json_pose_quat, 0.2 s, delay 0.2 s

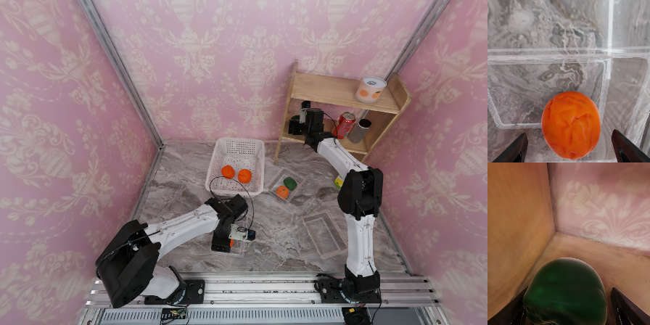R 660 -207 234, 92 5 -39, 6 -100 1, 81. L 168 140 55, -1 1 -100, -99 13 1, 83. Camera -53 66 798, 63 0 -77, 0 -100 0
{"right": {"position": [0.660, -0.207, 0.234], "rotation": [0.010, -0.833, -0.027, -0.552], "gripper": 0.081}, "left": {"position": [0.168, 0.140, 0.055], "rotation": [0.001, 0.660, -0.751, -0.004], "gripper": 0.083}}

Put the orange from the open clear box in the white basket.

{"right": {"position": [0.606, -0.208, 0.251], "rotation": [0.012, -0.825, -0.025, -0.564], "gripper": 0.082}, "left": {"position": [0.172, 0.134, 0.029], "rotation": [0.001, 0.663, -0.749, -0.002]}}
